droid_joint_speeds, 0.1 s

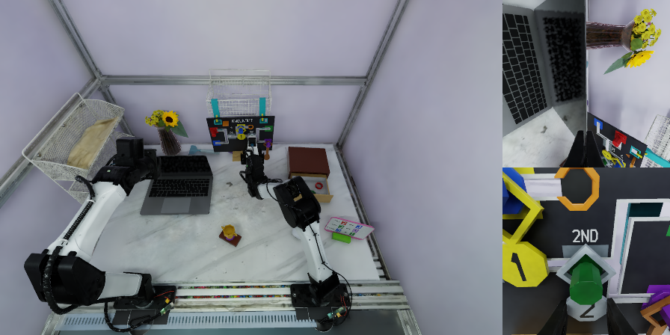R joints 30 130 80 53 29 -3, 575 -72 174, 100 1 4, 0 -100 3, 35. L joints -4 78 75 -35 -4 -93, 404 283 270, 79 0 -62, 62 0 79, 0. Camera -130 -54 881, 63 -1 -78, -1 -100 1

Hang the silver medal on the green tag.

[0.00, 0.00, 0.00, 0.00, 0.00, 0.00, 1.00, 0.00, 0.00, 0.00, 0.00, 0.00, 0.00, 1.00]
